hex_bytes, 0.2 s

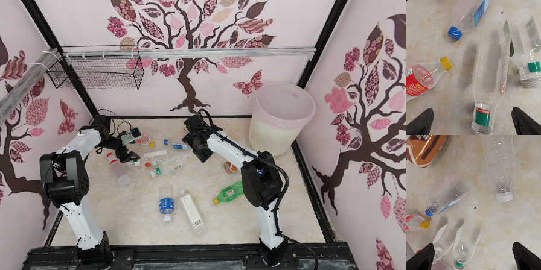R -40 753 534, -23 89 40, 67 44 -60, 89. L -330 776 548, 52 81 29, 41 6 -91, 89. Camera 887, 0 77 63, 100 1 0

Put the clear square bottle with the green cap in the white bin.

71278A87B7877018FD0007FC80382B77A7EF87F000
